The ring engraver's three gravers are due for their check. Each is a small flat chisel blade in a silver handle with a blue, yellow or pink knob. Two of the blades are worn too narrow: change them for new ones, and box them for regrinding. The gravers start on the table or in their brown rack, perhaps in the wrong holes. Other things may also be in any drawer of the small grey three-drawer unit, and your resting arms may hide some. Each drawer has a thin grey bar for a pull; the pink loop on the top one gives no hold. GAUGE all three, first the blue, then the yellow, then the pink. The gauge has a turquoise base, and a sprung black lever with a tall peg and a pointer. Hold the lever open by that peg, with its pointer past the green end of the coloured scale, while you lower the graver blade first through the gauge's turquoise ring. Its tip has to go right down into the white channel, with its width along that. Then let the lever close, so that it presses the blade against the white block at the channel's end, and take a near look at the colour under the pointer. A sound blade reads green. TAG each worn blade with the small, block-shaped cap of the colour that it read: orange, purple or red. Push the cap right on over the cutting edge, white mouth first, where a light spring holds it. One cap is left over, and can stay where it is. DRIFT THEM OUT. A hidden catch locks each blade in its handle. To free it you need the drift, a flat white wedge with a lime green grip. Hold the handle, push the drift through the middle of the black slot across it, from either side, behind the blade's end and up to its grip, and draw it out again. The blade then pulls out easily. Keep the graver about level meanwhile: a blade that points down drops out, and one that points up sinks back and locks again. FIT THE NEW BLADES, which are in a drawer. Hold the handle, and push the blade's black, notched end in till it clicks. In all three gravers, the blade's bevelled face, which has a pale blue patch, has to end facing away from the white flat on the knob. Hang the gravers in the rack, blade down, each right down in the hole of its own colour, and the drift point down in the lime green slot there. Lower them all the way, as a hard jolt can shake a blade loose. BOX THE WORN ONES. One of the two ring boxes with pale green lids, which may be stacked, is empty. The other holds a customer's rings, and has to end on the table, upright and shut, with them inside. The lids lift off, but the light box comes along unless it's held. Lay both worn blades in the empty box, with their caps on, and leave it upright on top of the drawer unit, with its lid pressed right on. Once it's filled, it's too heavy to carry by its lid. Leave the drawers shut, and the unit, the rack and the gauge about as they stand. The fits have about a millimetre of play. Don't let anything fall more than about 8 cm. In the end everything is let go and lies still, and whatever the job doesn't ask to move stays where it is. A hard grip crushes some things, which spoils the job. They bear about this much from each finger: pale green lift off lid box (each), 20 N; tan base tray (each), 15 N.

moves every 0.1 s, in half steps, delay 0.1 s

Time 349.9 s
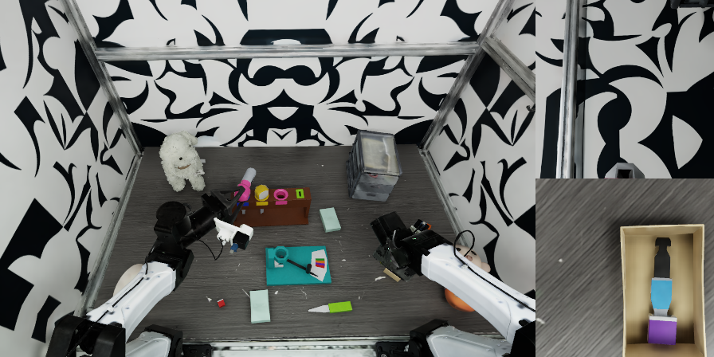C551 R589702342525589538574508433045 L487658363575501566495600504040

R481462635563440493500
R480456636568440484500
R479442641576442478500
R479436641580448469500
R483436636582454463500
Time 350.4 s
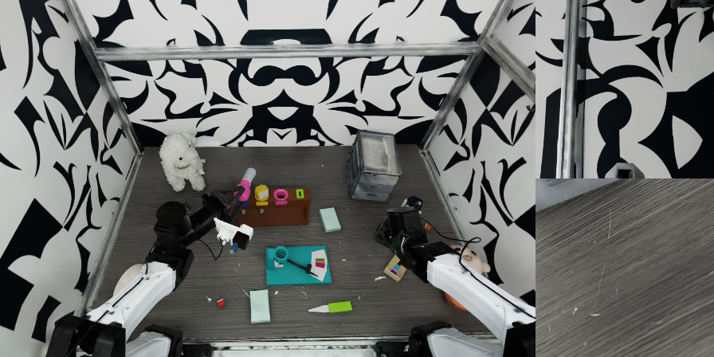C551 R589697363514568572590521463045 L487658363575501566495600504040

R485446617574462464500
R489448603568470464500
R489456575552476472500
R491464554542482479500
R492472529528486486500
